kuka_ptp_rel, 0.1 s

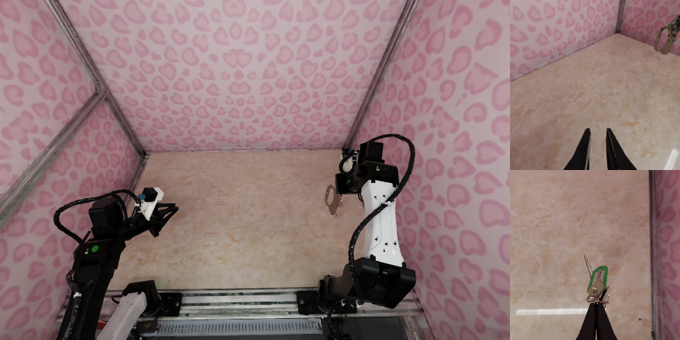R joints -16 80 90 -70 -6 -15, 320 -378 256, 48 -2 -88, 0 -100 3, 2. L joints 6 41 45 -36 47 23, 236 208 265, 66 -66 -36, -70 -71 2, 16. Camera -118 -65 885, 64 0 -77, -1 -100 -1

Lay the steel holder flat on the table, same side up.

R: PTP_REL {A1 0.01, A2 -0.07, A3 -0.13, A4 0.11, A5 0.01, A6 -0.02}
R: GRIP(0.0)
L: PTP_REL {A1 -0.08, A2 -0.04, A3 0.00, A4 0.01, A5 -0.07, A6 -0.07}
L: GRIP(16.1)
